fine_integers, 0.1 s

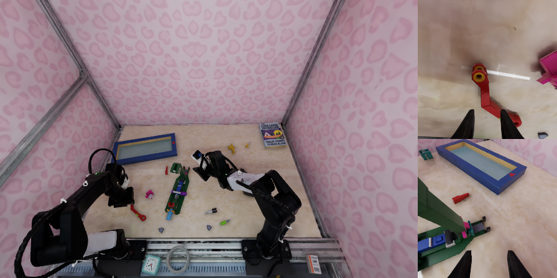R 355 -7 105, 51 69 -51, 82 -57 5, 41. L 187 318 50, -1 -8 -100, 24 -97 8, 31. Camera -114 -80 884, 64 1 -77, 0 -100 -2
35489,-708,10475,-21294,-11455,-12404,4120,18709,31763,4967,30374,3675,-307,3087

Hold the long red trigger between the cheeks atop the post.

35489,-707,10476,-21283,-11453,-12420,4214,18817,31757,3575,30960,4167,-805,2985
